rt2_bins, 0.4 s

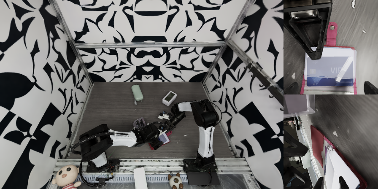R 219 -98 31, -49 70 -51, 29 -42 -86, 20. L 167 -54 54, 28 -61 -74, -89 -45 3, 90. Camera -122 64 896, 62 0 -78, 0 -100 0

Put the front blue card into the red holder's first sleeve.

0 128 128 128 128 128 128 199 124 124 131 134 156 177 0
